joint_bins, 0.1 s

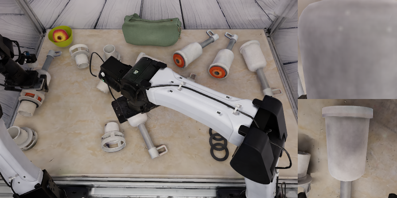R joints 56 119 108 -69 6 28, 265 51 133, 19 9 -98, 46 -89 0, 85. L joints 24 124 97 -61 2 24, 387 473 46, 5 -1 -100, 0 -100 1, 84. Camera 5 1 695, 47 2 -88, 1 -100 -1

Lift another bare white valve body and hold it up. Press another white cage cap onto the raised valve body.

128 128 128 128 128 128 255 128 125 132 120 128 128 254
